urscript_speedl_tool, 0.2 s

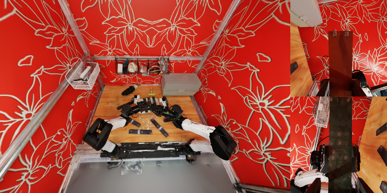R 61 601 363, -95 -1 30, 7 97 24, 50. L 41 594 405, 91 -15 38, -7 -97 -23, 30. Camera 851, 1 78 63, 100 -2 0

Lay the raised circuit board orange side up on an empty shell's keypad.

speedl(in_tool([0.021, 0.006, -0.033, -0.02, 0.04, 0.04]), a=5) # right
rq_move(117) # right
speedl(in_tool([0.012, -0.009, -0.042, 0.08, 0.04, 0.12]), a=5) # left
rq_move(204) # left
